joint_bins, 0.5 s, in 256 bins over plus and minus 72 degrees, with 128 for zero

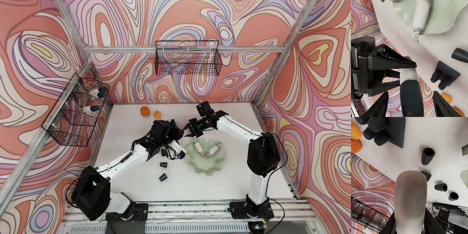R joints 29 111 91 -39 -35 93, 367 9 159, 8 70 -71, -79 -39 -48, 33. L joints -35 80 54 -9 8 117, 331 47 192, 58 -57 -58, -14 63 -76, 62. Camera -119 65 896, 63 0 -78, -1 -100 -1

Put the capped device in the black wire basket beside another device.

128 128 128 128 128 128 0 128 136 134 127 129 128 106
